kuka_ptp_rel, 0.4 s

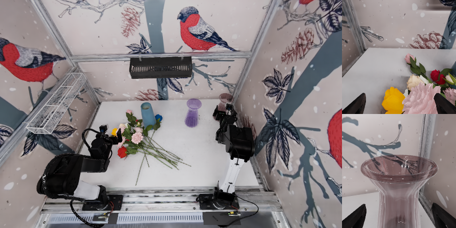R joints -13 117 51 69 1 -1, 522 -423 156, 97 -23 3, -23 -97 0, 94. L joints 1 86 14 63 -2 0, 373 313 128, 99 5 -16, 5 -100 -1, 94. Camera -120 -74 871, 64 1 -77, -1 -100 -2

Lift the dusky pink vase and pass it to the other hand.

R: PTP_REL {A1 0.05, A2 4.96, A3 8.41, A4 -2.03, A5 0.07, A6 0.04}
